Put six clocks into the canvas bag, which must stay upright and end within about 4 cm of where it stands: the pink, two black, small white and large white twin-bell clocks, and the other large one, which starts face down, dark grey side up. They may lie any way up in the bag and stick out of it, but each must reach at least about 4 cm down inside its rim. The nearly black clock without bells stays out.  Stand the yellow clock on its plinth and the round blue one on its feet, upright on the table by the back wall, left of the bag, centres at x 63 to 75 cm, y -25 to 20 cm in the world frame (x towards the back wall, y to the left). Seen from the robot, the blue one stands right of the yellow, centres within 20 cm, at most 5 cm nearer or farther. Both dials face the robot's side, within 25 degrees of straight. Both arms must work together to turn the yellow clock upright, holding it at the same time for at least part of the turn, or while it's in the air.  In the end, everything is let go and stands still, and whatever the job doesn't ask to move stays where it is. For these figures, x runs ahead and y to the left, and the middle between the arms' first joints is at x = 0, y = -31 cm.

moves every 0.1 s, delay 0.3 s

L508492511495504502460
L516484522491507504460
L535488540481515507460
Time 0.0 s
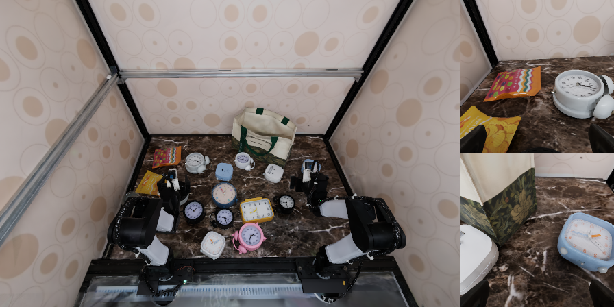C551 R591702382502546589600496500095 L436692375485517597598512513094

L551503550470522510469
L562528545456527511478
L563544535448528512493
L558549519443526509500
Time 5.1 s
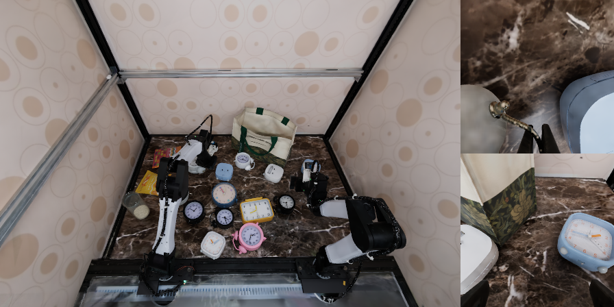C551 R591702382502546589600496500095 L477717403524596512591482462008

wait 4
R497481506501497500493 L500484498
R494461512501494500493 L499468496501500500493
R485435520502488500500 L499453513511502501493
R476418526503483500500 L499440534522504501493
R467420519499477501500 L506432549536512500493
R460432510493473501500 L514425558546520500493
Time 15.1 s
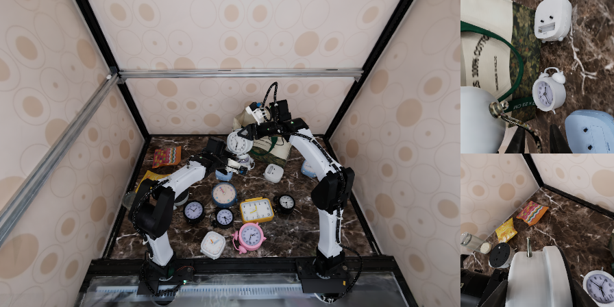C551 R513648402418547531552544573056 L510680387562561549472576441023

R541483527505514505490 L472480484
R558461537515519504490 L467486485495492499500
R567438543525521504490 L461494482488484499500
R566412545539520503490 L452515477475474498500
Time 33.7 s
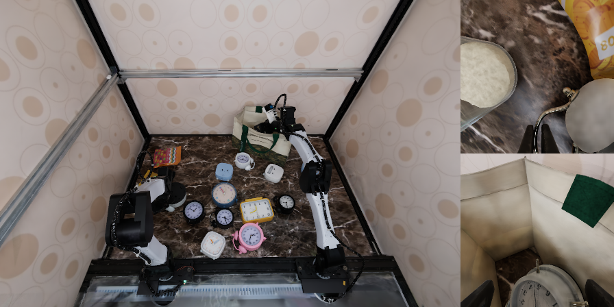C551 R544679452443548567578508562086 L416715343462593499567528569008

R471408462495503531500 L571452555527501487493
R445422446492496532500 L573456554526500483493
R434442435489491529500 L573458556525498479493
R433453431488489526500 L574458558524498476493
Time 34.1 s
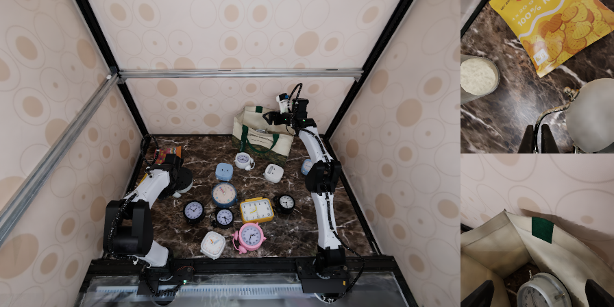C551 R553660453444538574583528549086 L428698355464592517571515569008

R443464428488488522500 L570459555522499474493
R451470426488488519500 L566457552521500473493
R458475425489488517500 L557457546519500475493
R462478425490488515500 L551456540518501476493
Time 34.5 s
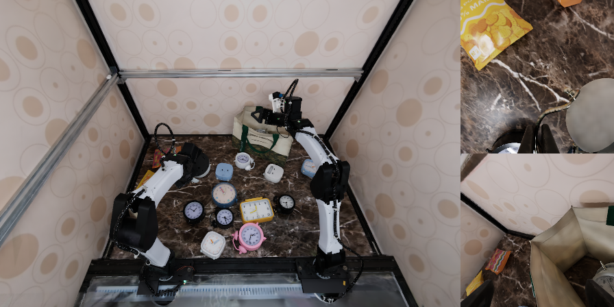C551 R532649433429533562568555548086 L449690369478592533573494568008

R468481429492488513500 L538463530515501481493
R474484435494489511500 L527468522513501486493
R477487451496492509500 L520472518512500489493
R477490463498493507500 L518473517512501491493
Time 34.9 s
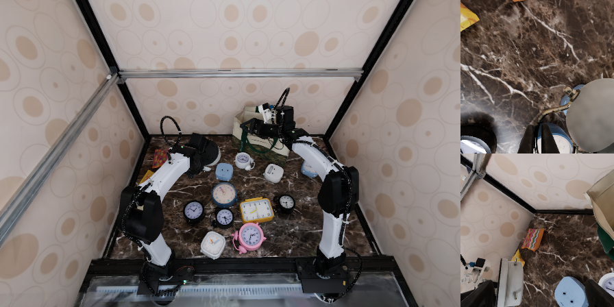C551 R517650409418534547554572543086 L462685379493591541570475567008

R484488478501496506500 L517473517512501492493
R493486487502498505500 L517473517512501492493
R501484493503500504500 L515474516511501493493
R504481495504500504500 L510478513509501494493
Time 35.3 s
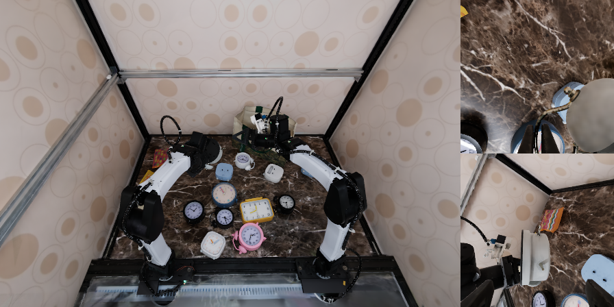C551 R509651395412532536546579541086 L464684380496591542569472567008

R504482495505500503500 L505485508506500496493
R504483494505500503500 L501490503504500498493
R504484495504500503500 L499493500
R503487497503500502500 L498494499
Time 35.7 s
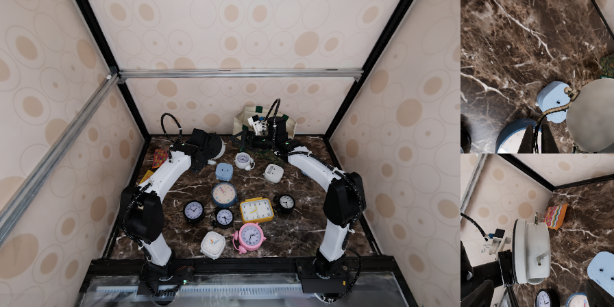C551 R507652393412532535545580541086 L468680384502587548568463564008

R502494500 L498497499
L498500499
R501504501 L499503499
R500504501 L499504499
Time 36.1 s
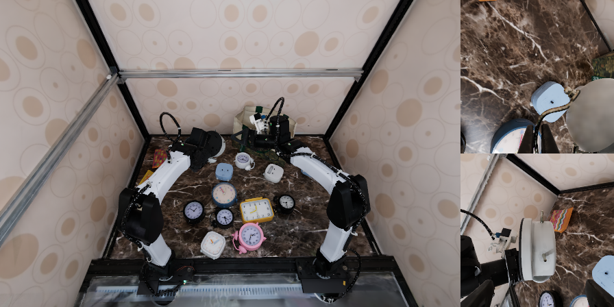C551 R508647392411528536542579544086 L468677385503586551567460563008

R500504500 L499504499
R500504500 L499504499
R500504501 L499504499
R500503501 L499504499
R500503501 L499504499
R500503500 L499503499
R500503500 L499503499
R500503500 L500503499
R500503501 L500503499
R500503500 L500503499
R500503500 L499502499
R500503500 L499502500
R500503501
R500502501
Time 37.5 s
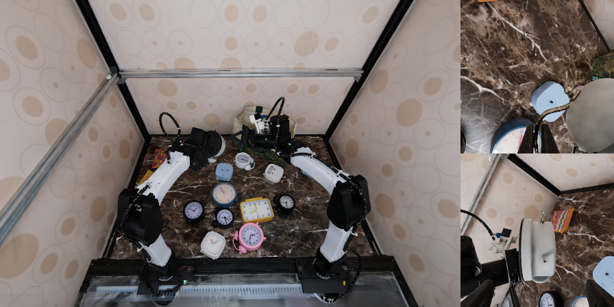C551 R508647392411527535542579544086 L468677385503586551567460563008

R486504507
R471507514500498499500
R461509520
R455509519
R463507514
R470503512
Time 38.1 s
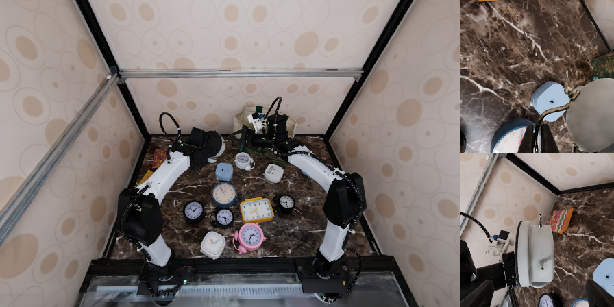C551 R504649395410528534542579544086 L468677384503586551567460563008

R478500511
R481499510
R487499507
R491499505
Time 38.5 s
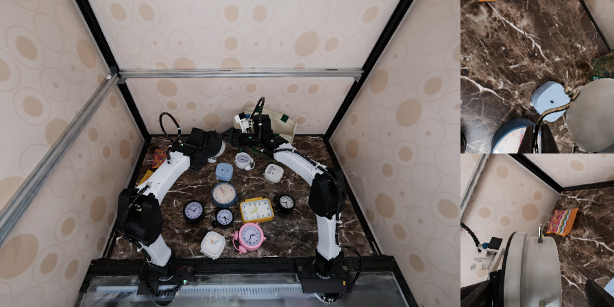C551 R492653398410529532542579545086 L468677384503586551567460562008

R494498503
R495496503
R495496503
R495496503
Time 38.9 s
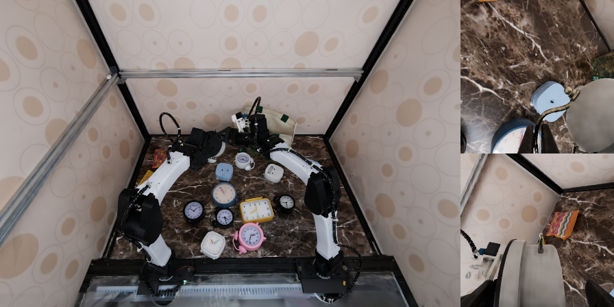C551 R490654400410529533542579545086 L468677384503586551567460562008

R495497502
R497500500
R498501500
hold
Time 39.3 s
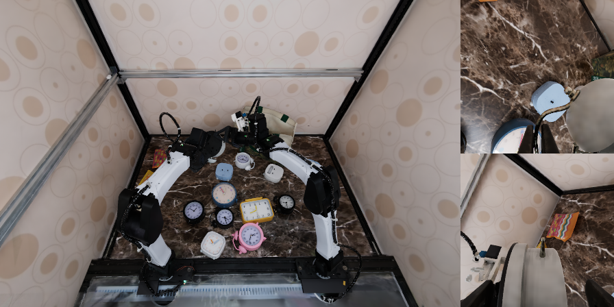C551 R489653400410529534542579545086 L468677384503586551567460562008

hold
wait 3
R500499500500499500460
R500500500500499500460
R500500500500500500460
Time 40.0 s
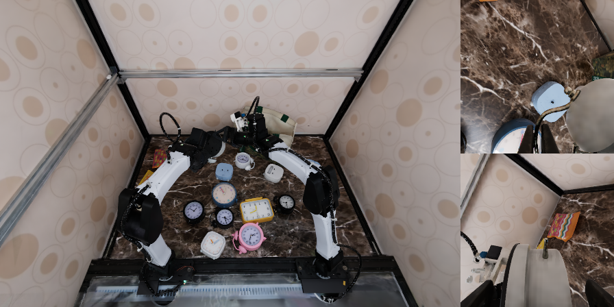C551 R488653400410529534542579544086 L468677384503586551567461563007

R501500501500500500460
R501500501500500500460
R501500500500500500460
hold
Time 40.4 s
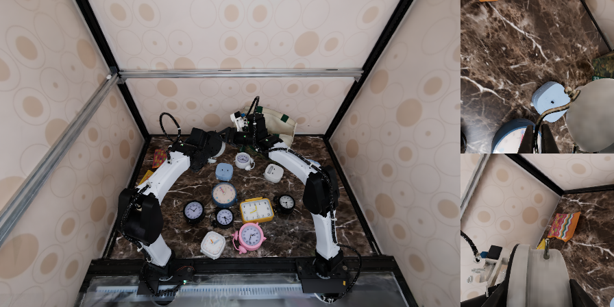C551 R488653400410529534542579545055 L468677384503586551567461563008

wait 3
L500499500500500500517
L500499500500500500517
L500500500500500500514
R498493498 L500501498
R497488497503498503490 L500501497
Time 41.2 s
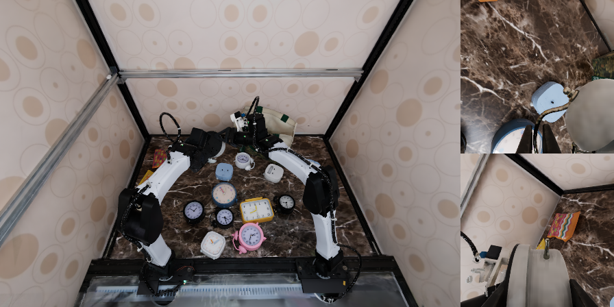C551 R488654401411530534543579544055 L468677385503586552567460563016

R497488497503498503490 L500501497
R497488497503498503490 L500501497
R497488497503498503490 L500501497
R497489497503498503490 L500491491
R498489497502498502490 L500480484
R499491497 L499467477
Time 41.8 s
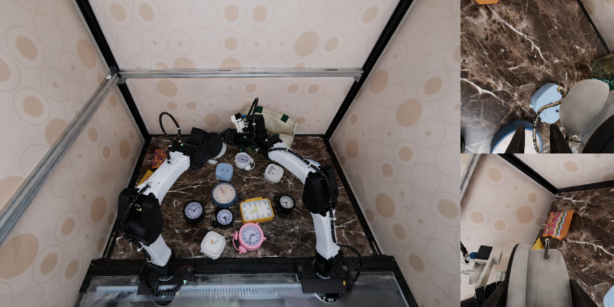C551 R489656401412532535545579542055 L468677385502585552567460562023

R499493498 L499459472
R511480510507505501490 L498463473
R523466521512509500490 L496473474
R540449532519515499490 L484484476495499502500
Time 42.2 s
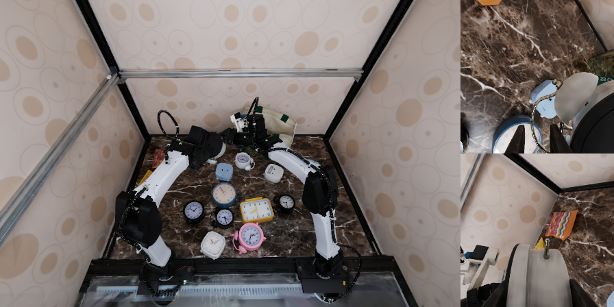C551 R488655401411530533543579543055 L468671383503585552567460562023

R554431540526520498490 L472489477494499503500
R570417545531524497490 L454500482495499502500
R577409543533525495490 L440509487496500502500
R578410535534525491490 L439516484496502502500
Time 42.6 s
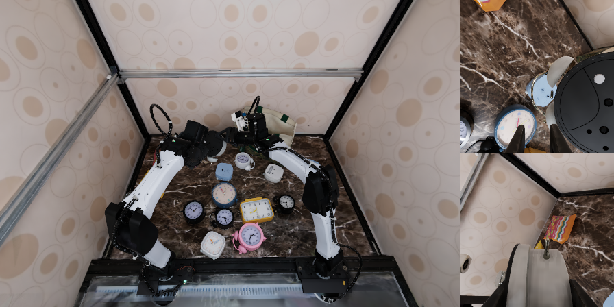C551 R491652404412529538545576546055 L467661378504584554567457561023

R577416529532524487490 L447519482496505502500
R580431526528524481490 L472513486498507501500
R582443527525524476490 L491507491499507500500
R581467532517523472490 L502505495499507500500
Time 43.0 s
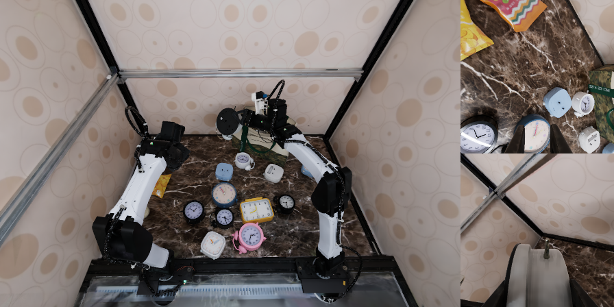C551 R511631417423517562558559556055 L447661374500585552563459566023

R581488538510523469490 L505506496499505500500
R572522544500522470490 L503506496498504500500
R562561548489522472490 L502507496498503500500
R550592542478521475490 L502506496
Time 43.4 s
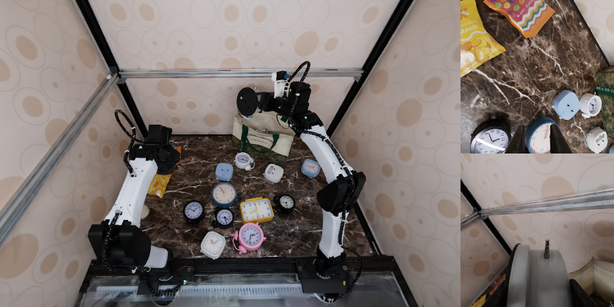C551 R532610424438510578576532557055 L442662372501585553565459564023

R543600534474520478490 L501504496
R538589522476518480490 L500501498
R537568514481517483490
R535553509485515484490
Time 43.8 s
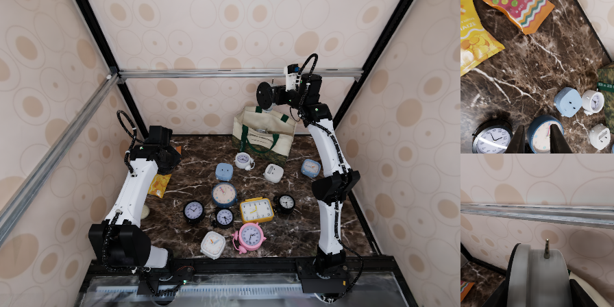C551 R548617436456523587590515541055 L442664372503586551567460563023

R533546508487514486490
R530547506487512487490
R528552505486512487490
R525553503486510487490
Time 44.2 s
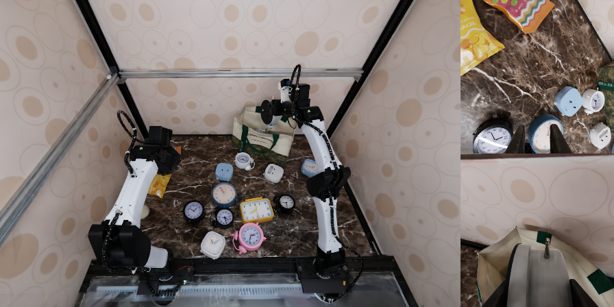C551 R553638440469545584595509530055 L442663372503586551567460562023

R523551503488509488490
R522546504490508489490
R519543504491507490490
R517519503497506492490
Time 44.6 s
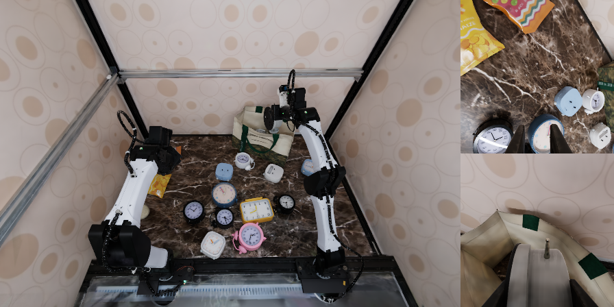C551 R556648441478555581597505523055 L442663372503586551567460562023

R516510504499505494490
R515509503499505494490
R514506503499504495490
R514505503500504495490
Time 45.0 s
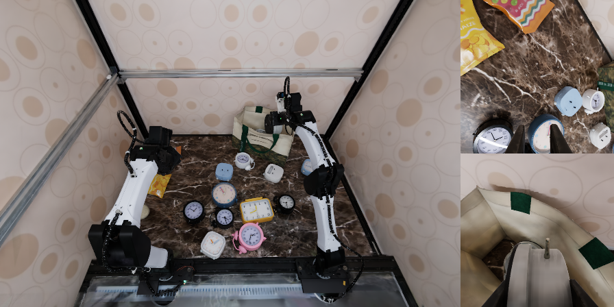C551 R558658441482562577598502521055 L442663372503586551567460562023

R514505503500504495490
R513505502499504495490
R510504501499503496490
R506503501499502498490
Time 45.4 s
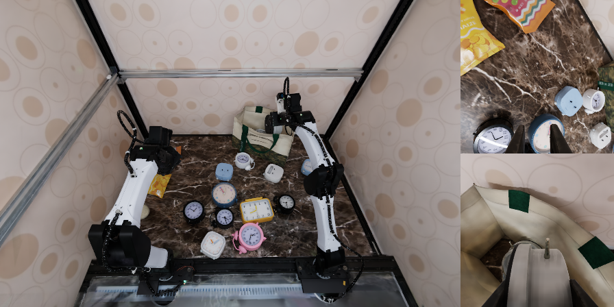C551 R559659441484562577598501520055 L442664371503586551567460562023

R504505500
R501505499
R501506499
R501506499
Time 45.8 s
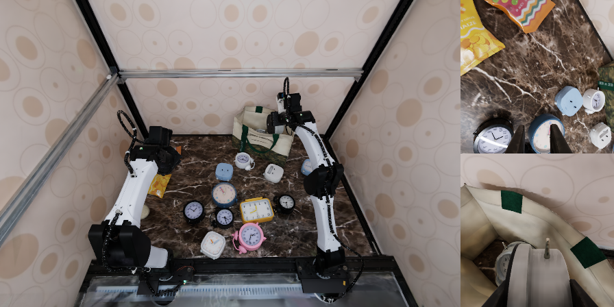C551 R560659442488562578598497518055 L442664371503586551567460562023

R501505500
R500504500
R500503500
hold
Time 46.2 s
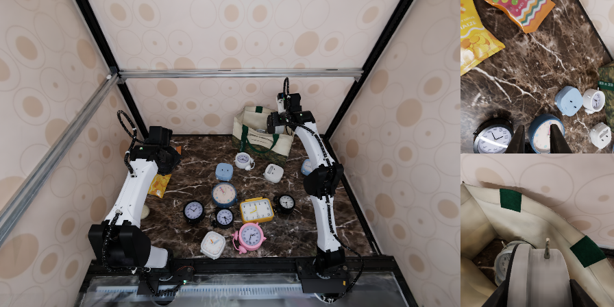C551 R561659441488562577598497517055 L442664371503586551567460562023

hold
R499498500
R499498500
R499498500
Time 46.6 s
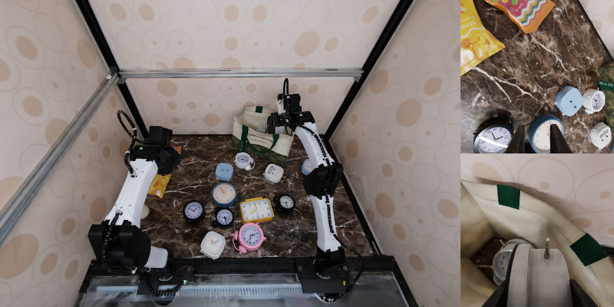C551 R561661441488563576598497517055 L442664371503586551567460562023

R499498500
R499498500
R499498500
R499498500
R500501500
R500504501499501500490
R500507501
R500506501499501500490
R500510501498501500490
R500513501497502500490
R500515502497502500490
R500517502496502500490
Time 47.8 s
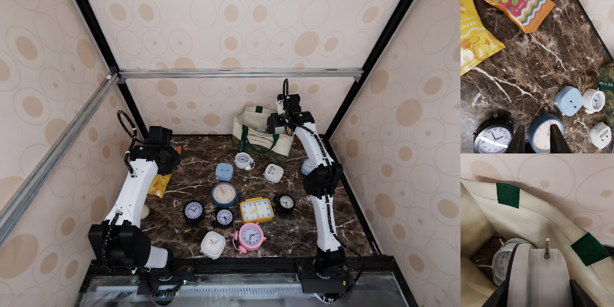C551 R561661442488564576598497517055 L442664371503586551567460562023

R501516501497503500490
R501513501497503501490
R502512500497503501490
R502510501498503500490
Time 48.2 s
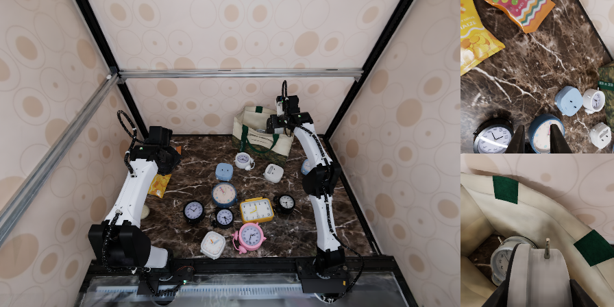C551 R561665442489566575598497517055 L442664371503586551567460562023

R501512501497503500490
R501514501497503500490
R502512501497503500490
R503509499497503500490
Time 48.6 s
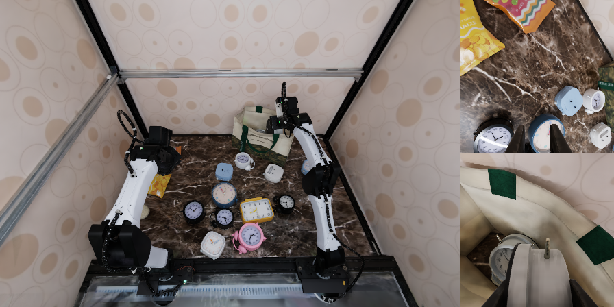C551 R561667442489567574599498516055 L442664371503586551567460562023

R502507499498502500490
R501507498
R501506498
R500505499
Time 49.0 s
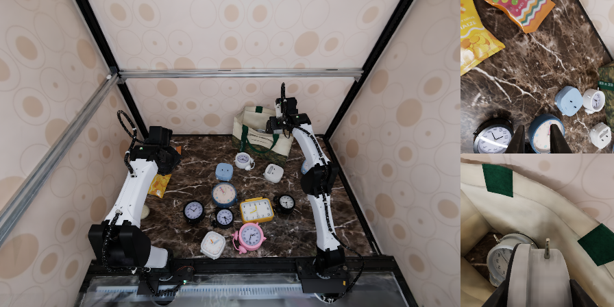C551 R561669443490568573599498515055 L442664371503586551567460562023

hold
R500497500
R501497500
R501497500
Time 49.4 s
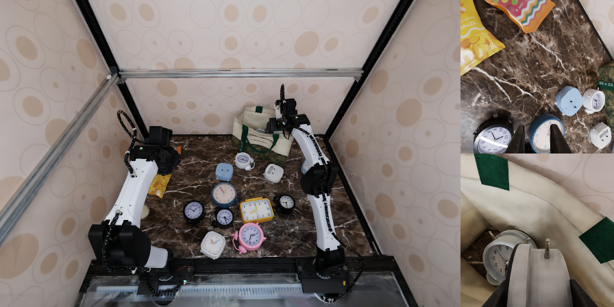C551 R561671443491569572599498514055 L442664371503586551567460562023

R500497500
R500498499
R500498499
R501497500
R500492499
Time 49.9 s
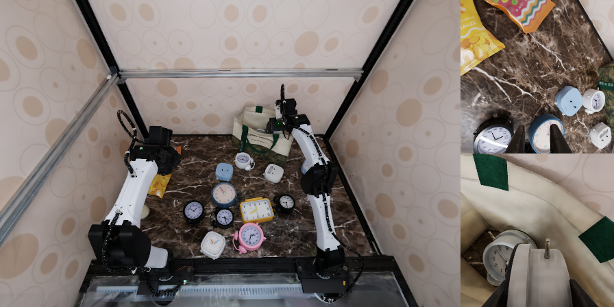C551 R561671443491569572599499514055 L442664371503586551567460562023

R500490500
R499490500
R499490500
R499491500
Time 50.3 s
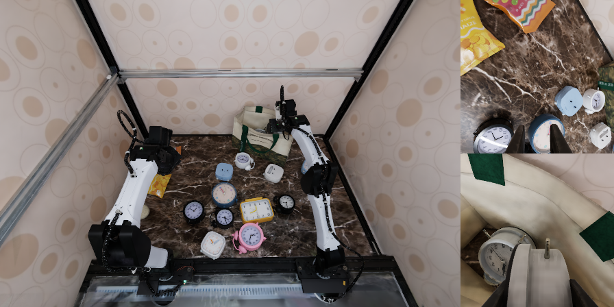C551 R562673443492570571599498513055 L442664371503586551567460562023

R500493499
R500497499
R500497499
R500498499
R500498499
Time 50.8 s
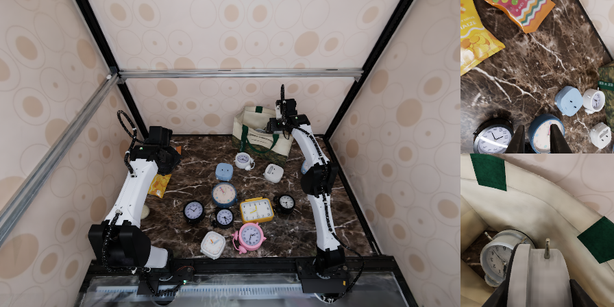C551 R562671443492569572599498513055 L442664371503586551567460562023

R500499498
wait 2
R500503499
R500507500
R500509500
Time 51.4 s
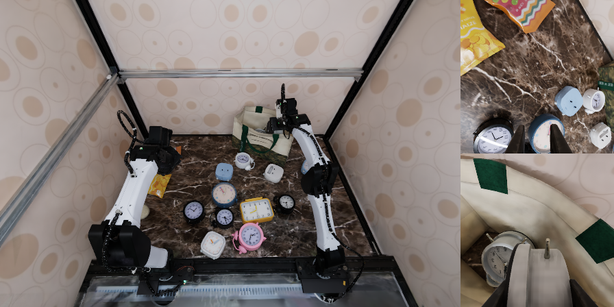C551 R562670443491568573599498513055 L442664371503586551567460562023

R500508501
R500507501
R500505501
R500505501
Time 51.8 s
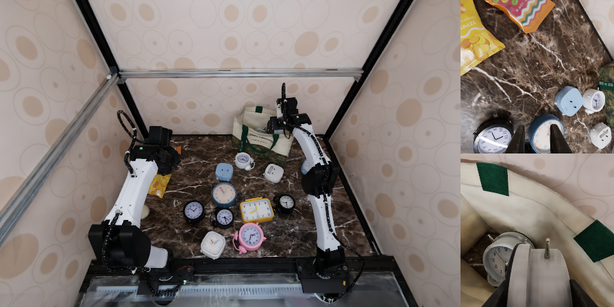C551 R562669442491568573599498513055 L442664371503586551567460562023

R499507502498500501490
R500510502498500502490
R499513503497500504490
R498521503496500504490
R499522503495500505490
